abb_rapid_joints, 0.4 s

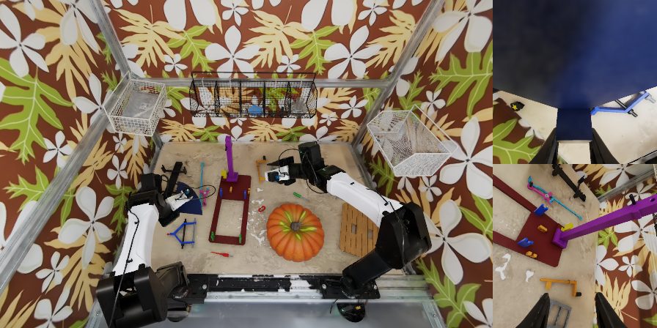R joints 26 92 69 -13 -29 -78, 379 -35 222, 42 74 -53, 69 13 72, 45. L joints 15 65 50 -56 4 65, 233 357 139, 32 2 -95, -73 -64 -26, 30. Camera -118 66 881, 63 0 -78, 0 -100 0
T_ROB_R: MoveAbsJ [25.5,92.1,69.0,-13.5,-29.0,-78.3], vmax, fine, tool0;
T_ROB_R: g_MoveTo 44.7;
T_ROB_L: MoveAbsJ [15.5,64.8,50.5,-56.4,3.7,64.6], vmax, fine, tool0;
T_ROB_L: g_MoveTo 29.5;

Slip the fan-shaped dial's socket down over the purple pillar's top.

T_ROB_R: MoveAbsJ [27.6,95.4,71.9,1.2,-40.5,-85.8], vmax, fine, tool0;
T_ROB_R: g_MoveTo 45.5;
T_ROB_L: MoveAbsJ [11.8,56.0,46.4,-43.9,16.0,73.6], vmax, fine, tool0;
T_ROB_L: g_MoveTo 0.0;
